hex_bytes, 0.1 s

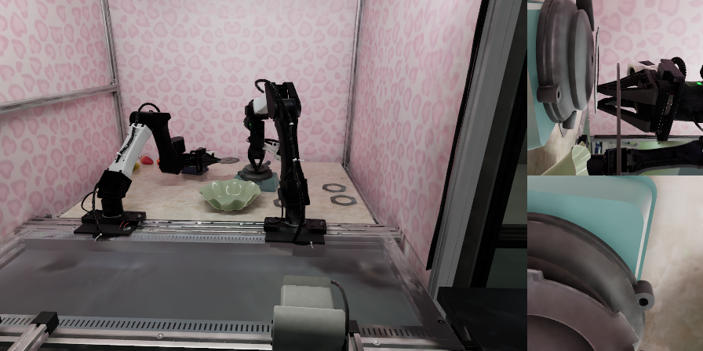R -28 436 1348, -2 100 7, -8 6 -99, 19. L -195 425 1411, 99 -2 -15, -2 -100 2, 2. Camera 536, 0 33 94, 100 0 0

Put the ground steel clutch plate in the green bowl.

7F880C80B800800800E98800800800800800800FFF
